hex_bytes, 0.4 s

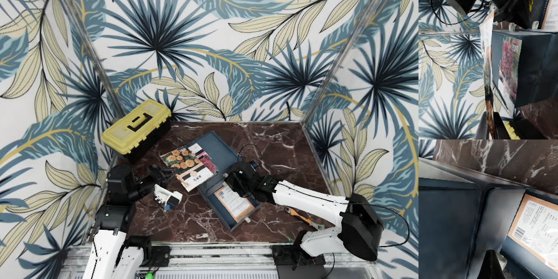R 94 759 384, -40 75 53, 63 64 -45, 0. L -114 591 333, 72 26 64, -20 96 -17, 3. Camera 894, 1 78 63, 100 -1 0

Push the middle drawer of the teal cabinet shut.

82B8896CE7E77E4794D4D800800800800800800FFF
